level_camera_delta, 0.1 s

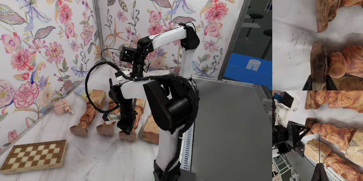R -12 490 660, -13 78 -61, 8 62 78, 2. L -46 602 494, 2 100 0, 22 0 98, 24. Camera 675, -1 59 80, 100 1 0

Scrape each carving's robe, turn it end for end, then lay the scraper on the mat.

R494504492500497500498 L500500500500500500476
